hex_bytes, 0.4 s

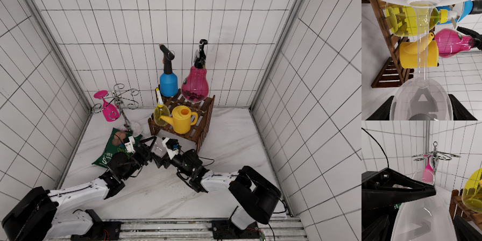R -99 664 413, -80 -6 59, 59 0 80, 87. L -119 664 431, 60 2 80, 7 -100 -2, 66. Camera 887, 0 76 65, 100 0 0

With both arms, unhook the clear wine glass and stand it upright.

7F57FB80A8008008000E28008008008008008007BB
